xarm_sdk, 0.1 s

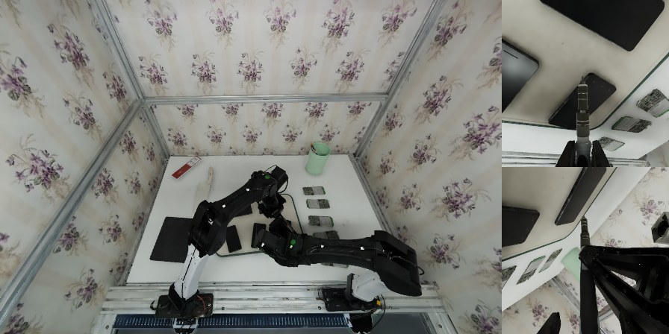R 257 -75 146, 89 -16 -43, 43 61 67, 46. L 298 -55 112, -6 -31 -95, 57 -79 22, 12. Camera -123 60 899, 67 -2 -75, -4 -100 -1
right.set_servo_cartesian([257.3, -74.8, 145.5, 122.6, 37.8, 101.2])
right.set_gripper_position(431)
left.set_servo_cartesian([298.5, -55.4, 111.9, 167.0, 12.9, 32.7])
left.set_gripper_position(113)

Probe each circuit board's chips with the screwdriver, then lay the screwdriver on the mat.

right.set_servo_cartesian([258.7, -72.1, 146.3, 122.4, 37.0, 101.1])
right.set_gripper_position(0)
left.set_servo_cartesian([297.9, -56.3, 112.5, 167.3, 13.2, 32.7])
left.set_gripper_position(0)
